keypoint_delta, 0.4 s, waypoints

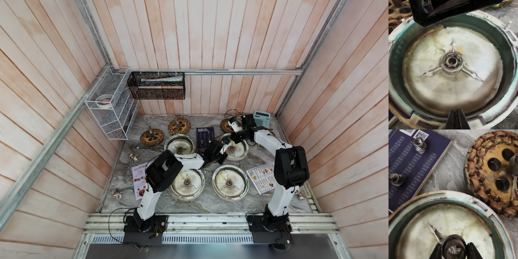R 234 801 600, -29 82 49, 86 0 51, 23. L 170 840 508, 60 60 53, 66 0 -75, 0. Camera 907, -1 77 64, 100 2 0

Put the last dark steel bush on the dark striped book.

R442481557515504499474506476 L500500500498504498498504498
